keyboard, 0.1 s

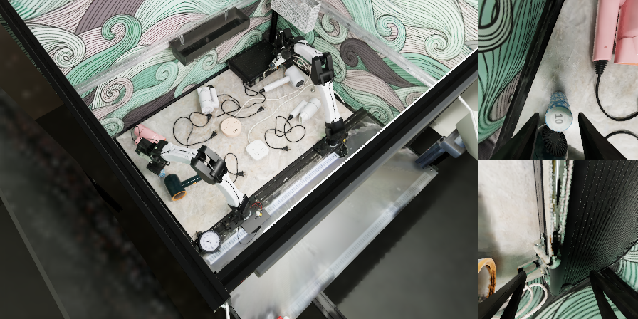R 259 1339 1337, -16 90 41, -64 -41 65, 91. L -373 1320 630, -29 95 14, 45 0 89, 54. Camera 1401, 1 89 45, 100 -1 0

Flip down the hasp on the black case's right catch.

R> f1 L> x1
